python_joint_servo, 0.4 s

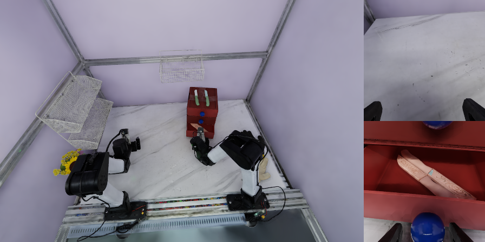R joints 41 112 40 37 40 24, 383 -115 29, 88 -8 -46, -8 -100 2, 51. L joints 4 92 20 46 -2 4, 380 326 73, 90 8 -43, 5 -100 -7, 89. Camera -126 19 847, 63 -3 -78, -7 -100 -2
right.servo_j([0.714, 1.961, 0.693, 0.639, 0.694, 0.413])
right.gripper.move(0.051)
left.servo_j([0.063, 1.601, 0.346, 0.810, -0.036, 0.066])
left.gripper.move(0.089)

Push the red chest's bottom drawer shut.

right.servo_j([0.602, 2.105, 0.857, 0.788, 0.671, 0.290])
right.gripper.move(0.052)
left.gripper.move(0.090)
